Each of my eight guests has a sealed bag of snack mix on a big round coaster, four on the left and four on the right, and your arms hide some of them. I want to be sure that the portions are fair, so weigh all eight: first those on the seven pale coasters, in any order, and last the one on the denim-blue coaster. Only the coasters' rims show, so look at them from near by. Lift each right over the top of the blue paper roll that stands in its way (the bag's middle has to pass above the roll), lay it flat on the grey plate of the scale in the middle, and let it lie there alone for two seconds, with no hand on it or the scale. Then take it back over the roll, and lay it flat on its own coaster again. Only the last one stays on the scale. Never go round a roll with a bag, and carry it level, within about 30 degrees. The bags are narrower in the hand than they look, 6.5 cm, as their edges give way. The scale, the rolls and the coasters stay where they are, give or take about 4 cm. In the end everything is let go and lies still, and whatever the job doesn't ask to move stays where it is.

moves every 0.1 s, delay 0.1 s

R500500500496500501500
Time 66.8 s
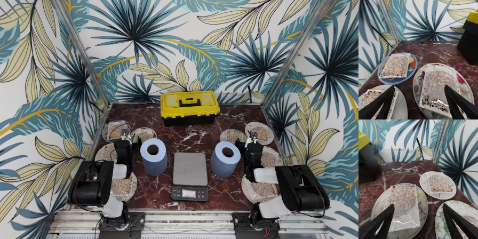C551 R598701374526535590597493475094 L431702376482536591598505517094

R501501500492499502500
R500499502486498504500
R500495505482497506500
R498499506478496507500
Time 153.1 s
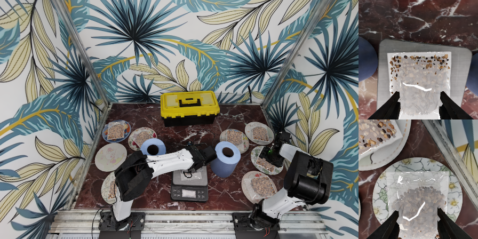C551 R629720353519595525582499442059 L515708337495594533599501511059

R501498504 L501498500
R501498503 L502498500
R501498503 L502498501
R501498503 L502498501
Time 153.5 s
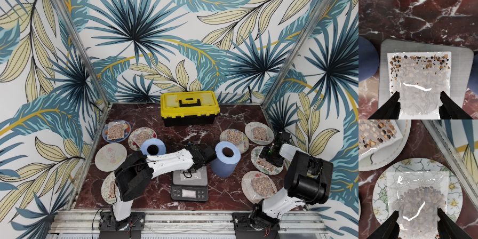C551 R629720353519595525582499442059 L515708337495594533599502511059

R500498503 L502498501
R500499502
R500499501
hold
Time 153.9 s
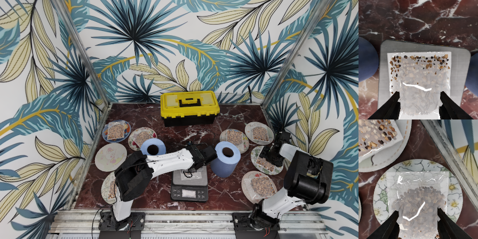C551 R629720354519595526582499442059 L515708337495594533599501511059

hold
hold
hold
hold
R500499499500500500536 L500500500500500500536
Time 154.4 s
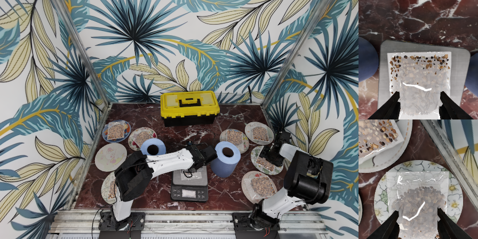C551 R629720354519595526582500442059 L515708337495594533599501511059

R500499499500500500536 L500500500500500500536
R499487498500501500524 L500489499500500500524
R498476495 L499478499
R493470488499506499500 L499465499
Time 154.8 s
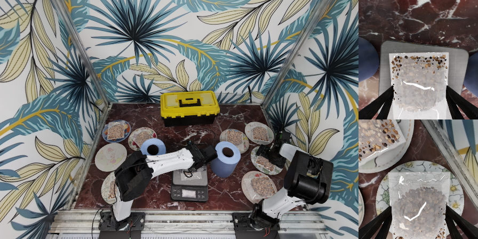C551 R629718355518595527582501442093 L516705338495594534599501512093

R488468480500510499500 L497457498
R485474474498513500500 L494455496
R481485466496517500500 L492468494
R477496458494521501500 L491481493
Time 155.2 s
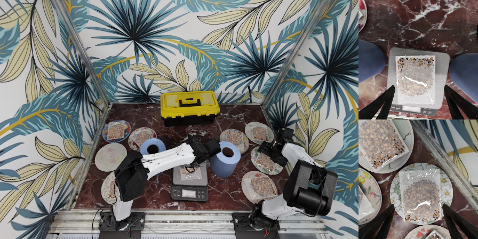C551 R625708353521593530576503435093 L518694339496594534599500512093

R475501451494524501500 L491491493
R477500450494525500500 L494494495
R481497450495526499500 L497494496
R484497450495526499500 L498493497
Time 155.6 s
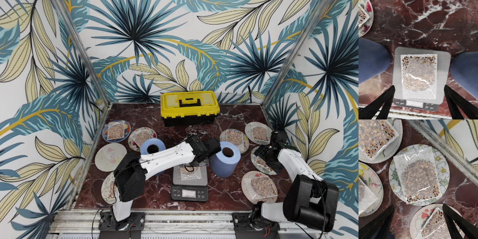C551 R617706342524594524562504422093 L516693338494594533599503511093

R486499446495527499500 L498493497
R487501445494528498500 L499495498
R493502456494521498500 L499498499
R494503459494520498500 L499502499
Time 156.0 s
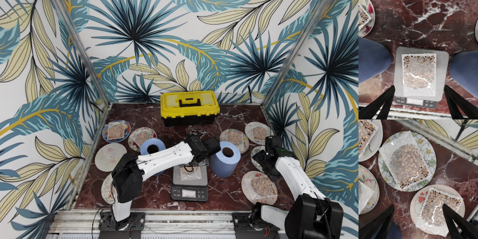C551 R611704331528594518543505410093 L516691337496594534599501511093

R495503461494520497500 L499503499
R493503460494519497500 L499503499
R498503467494514497500 L499503499
R500503470494512496500 L499503499
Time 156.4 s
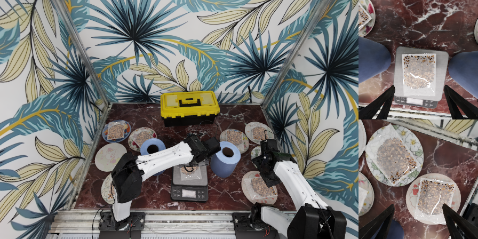C551 R608704326529595514531504405093 L516691337496594534599501511093

R500502472494509496500 L499503499
R499502472494507496500 L500502500
R500501473495507496500
R501502474494506496500
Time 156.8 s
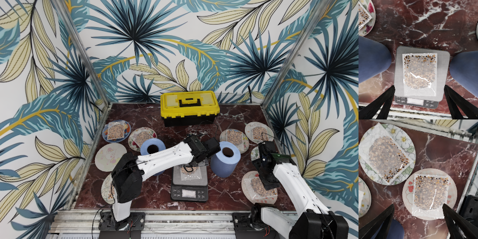C551 R606704322530595511522504403093 L515691337495594534599501511093

R501502474494505496500
R501502475494505496500
R502502476494504496500
R503502479494503495500
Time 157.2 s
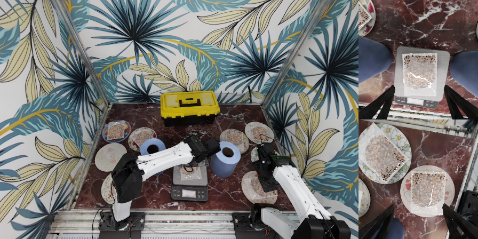C551 R605703320529595510519505402093 L515691337495594534599501511093

R505503481494503495500
R506503483494502495500
R506503484494501495500
R506503484494501495500
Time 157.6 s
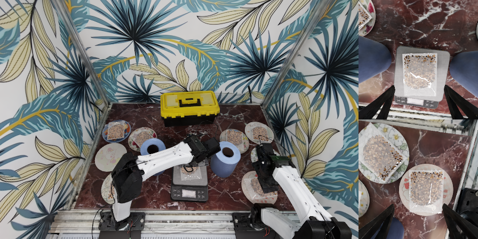C551 R604703319530595510517505402093 L515691337495594534599501511093

R506503484494501495500
R505502487495500496500
R504501491497500498500
R502500496
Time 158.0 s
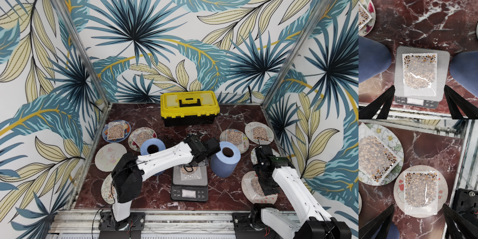C551 R605704315533594505516499401093 L515691337495594534599501511093

R501500498
hold
hold
hold
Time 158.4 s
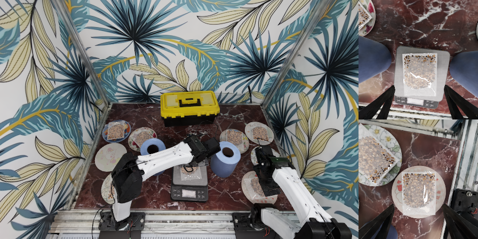C551 R606704315534594504516499401093 L515691337495594534599501511093

R501513500 L501514500
R503524499 L501525500
R503529500 L500533500
R502519505 L498528499
R501515510504499500500 L500523500
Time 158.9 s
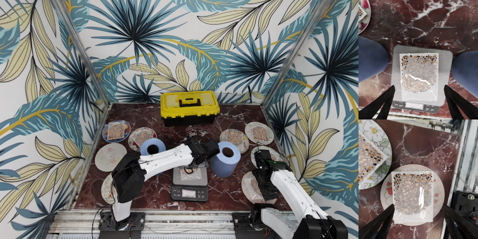C551 R606711311534594500516495401093 L516697337495594534599501511093

R500514511505499500500 L500520501
R500515508503500500500 L498521500
R500513507 L497521499
R500510508 L496520499
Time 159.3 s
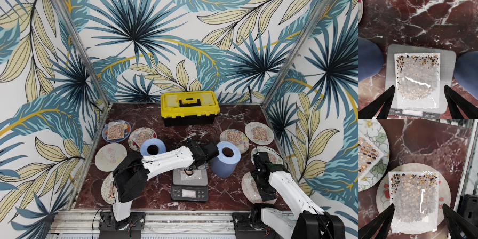C551 R607716312534594502517496401093 L516702337496594534599500511093

R500509508503500500500 L497518499
R500509507 L496517499
R500510506 L496517499
R501508506 L495516499
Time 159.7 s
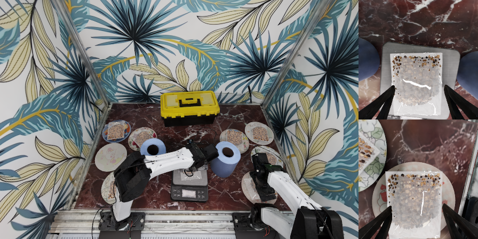C551 R607719312534594502517496401093 L517705338497594534599499511093

R500505506 L495513499
R500502506 L494511499
R500502505 L494509498
R500502504 L493509498
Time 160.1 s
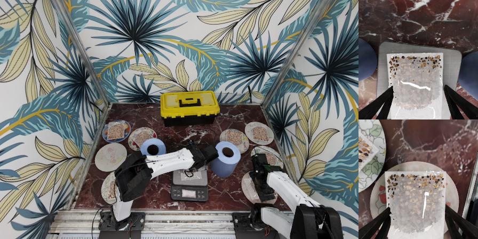C551 R607720313534594503517498401093 L517706338497594535599498512093

R500501503 L493509498
R500501503 L492509498
R500501503 L494507498
R500501503 L496504499
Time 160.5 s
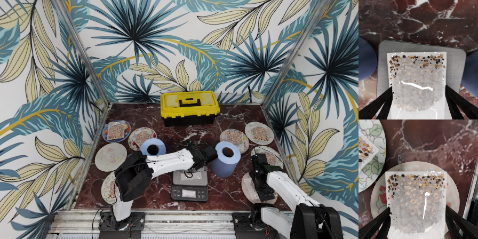C551 R607720313534594503517497401093 L516708337496594534599500511093

R500500502
R500500503
R500500503
R500500503
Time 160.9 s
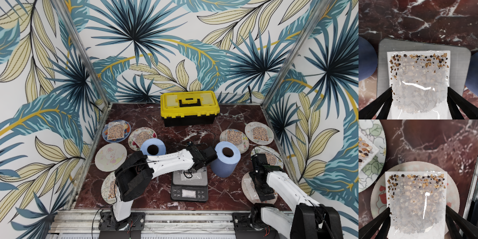C551 R607720313534594503517497401093 L516708337495594533599501511093

R500500502501500500460 L500499500500500500460
R500500502501500500460 L500499500500500500460
R500500500500500501471 L500499500500500500470
R500500499499500501486 L500499500500500500486
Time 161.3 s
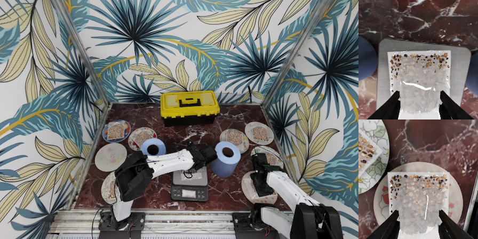C551 R607720314534594505517499401060 L516708337495594533599501511060

R500500498499500501487 L500499500500500500487
R499500499499500501487 L500500500500500500487
R499500499500500501487 L500499500500500500487
R498488500500499501490 L500486501
R497476500500498501490 L499474501
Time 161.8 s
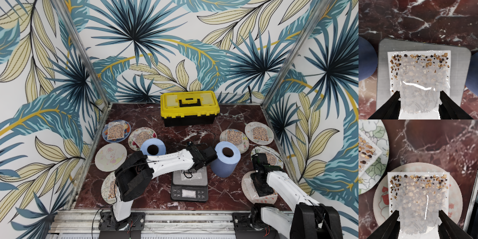C551 R607720314534594504517499401059 L516708337495594533599501511059

R493456502500494502490 L496451504501501500490
R489440505501489502490 L494432507
R484433504501484503490 L484421509502502500490
R480435500498481504490 L473417509
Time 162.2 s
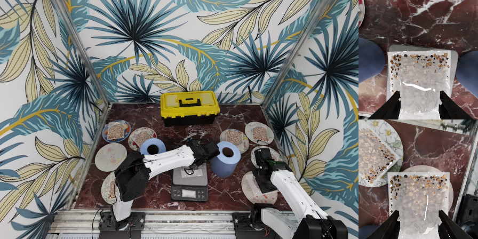C551 R605704318532594512524504403059 L516695339495594534599502510059

R478438498497479504490 L459425507
R476439500497478504490 L451436505500502502490
R475447503499480504490 L452453501500502502490
R476456506499482503490 L460465499500503501490
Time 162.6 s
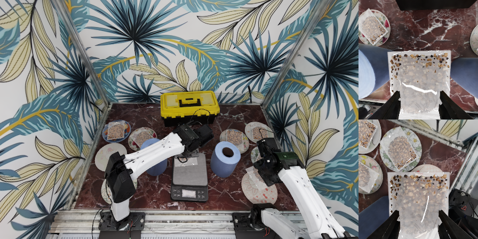C551 R599686320527595518542505409059 L506677343494594535599502511059

R477465506499485502490 L470473498
R475471510500487501490 L468478499
R472474514501488501490 L462481501
R470480517501489500490 L457484501
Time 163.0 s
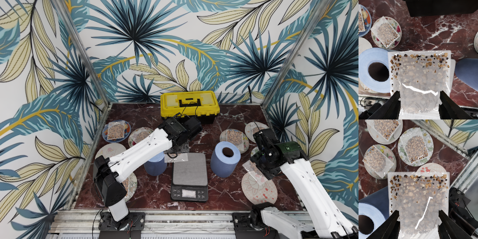C551 R590674324521595522559505420059 L493671344493594534599504510059

R469484520502491498490 L456484501500501497490
R468488520502493497490 L458487500500502497490
R469490521503494497490 L459490501501502497490
R469491521504495497490 L460493501501503497490
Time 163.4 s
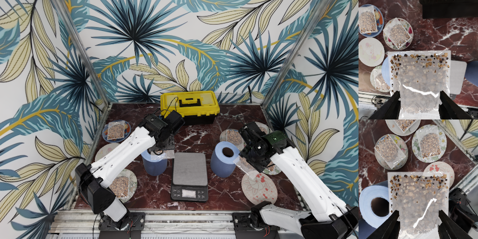C551 R579672330520595522569502428059 L478668345492594532599504512059

R469491521504495497490 L462493502502504496490
R467490521505495498490 L464493503502504495490
R465490520505495498490 L465493504503504495490
R464490517505494499490 L465494505503505495490
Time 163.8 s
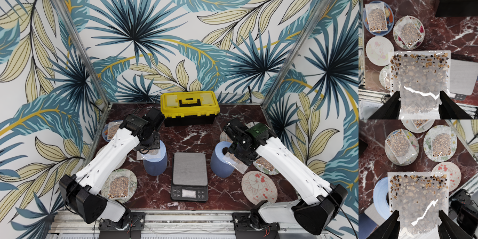C551 R568672336521595523576500435059 L463669345493595529599503514059

R463490516506494500490 L465494506504505496490
R464490513506493501490 L466495507504505496490
R463489512506493501490 L467496507504506496490
R461489511506493501490 L467499508505506496490
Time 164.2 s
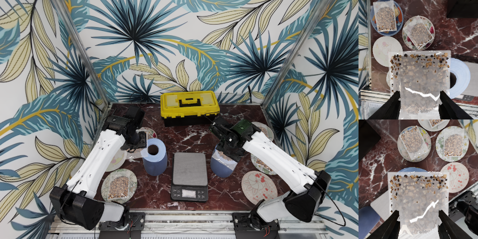C551 R556671339519595526582500442059 L449670346495596528599501515059

R459490511506493501490 L467501508505506497490
R460492508506492500490 L469505509506506497490
R461493506506492500490 L471507511506507498490
R461495504506492499490 L473511513507506498490
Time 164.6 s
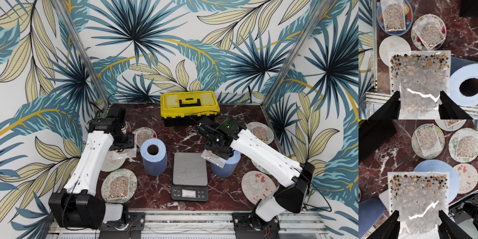C551 R545670340516594530587501451059 L437674347495597526599501515059

R460496504506493498490 L474513515508506498490
R460500502505493497490 L475518517508505499490
R462504501504493497490 L476520518508505499490
R466510499504493497490 L477523520508505500490
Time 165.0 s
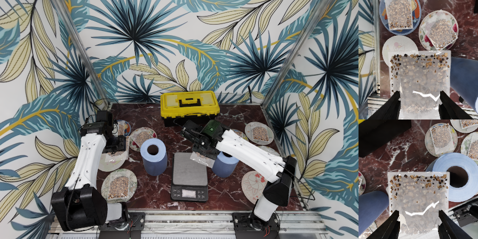C551 R530672340515593533592499461059 L425682348497597526599500514059

R469514499503492497490 L478525521508504500490
R472520499503492498490 L478526522509504500490
R474525499502492500490 L477525522509503500490
R480530499502492501490 L476525523509503501490
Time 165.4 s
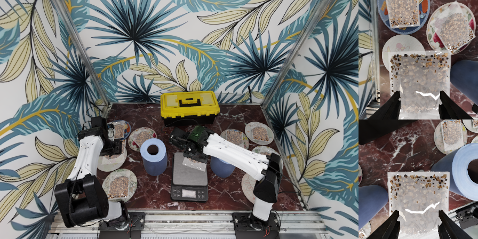C551 R522679339515593534595496469059 L418694349497597525599500513059

R483535499501492501490 L476525524509503501490
R485537499500493502490 L477526523509503501490
R484536499500493504490 L477526523509502501490
R484524500501495505490 L484514520509502501490
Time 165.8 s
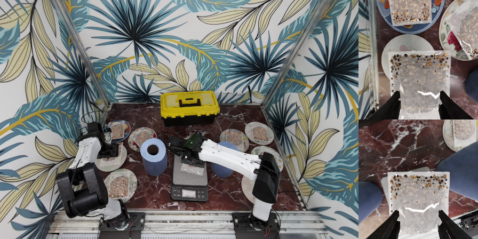C551 R521692337516593533597492475059 L410705351497597526599500513059

R485522500501495506490 L487513520509502501490
R485520500501496506490 L489512519509502500490
R488522498500496505490 L489515517508502500490
R489514499500497505490 L492510514506502500490
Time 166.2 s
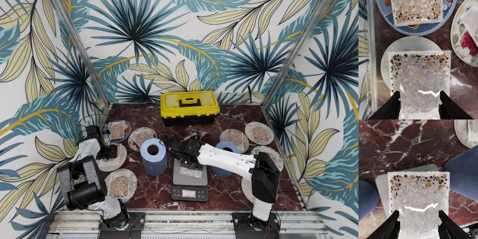C551 R520700337513594532597494478059 L406712353497596527599500513059

R489511500501497504490 L494506514507502500490
R490510501501498504490 L496504514507501500490
R492511500500498503490 L496506512507501500490
R493511499500498503490 L497507511506501499490
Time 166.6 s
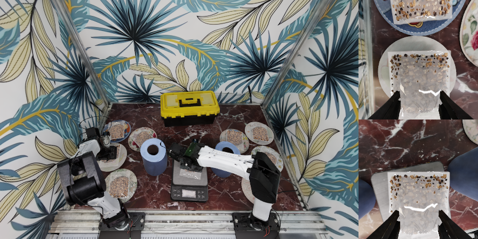C551 R519703337510594533598496480059 L405716354496596528599500512059

R493511499 L497506511506501499490
R494511499 L497504511506501500490
R494510500 L498504511506501500490
R494510500 L498503510505501500490
